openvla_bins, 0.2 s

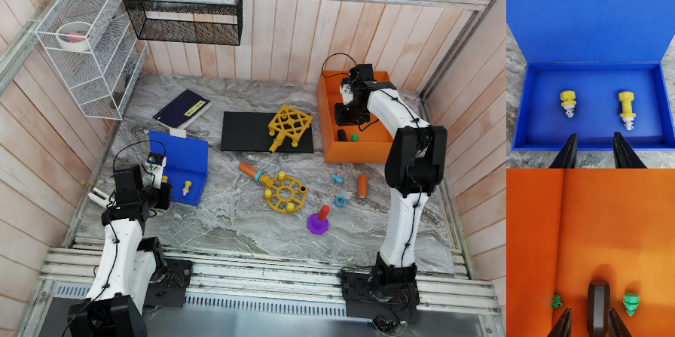R 300 -159 1039, -5 14 99, 100 -6 6, 32. L -262 52 919, 14 -23 96, 98 19 -10, 29. Camera 894, 1 -52 -85

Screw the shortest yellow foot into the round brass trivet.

128 127 128 129 128 129 89 128 127 128 129 128 128 81
